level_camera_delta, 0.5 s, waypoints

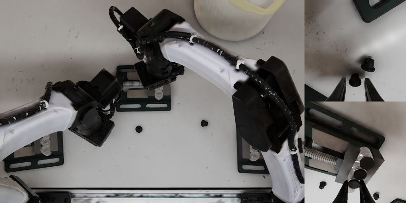R 11 811 334, 0 100 -1, 92 0 40, 17. L -151 855 216, 0 100 1, 86 1 -51, 28. Camera 878, -1 94 33, 100 1 0

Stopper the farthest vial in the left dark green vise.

R501501499500500500511 L500500500500500500472
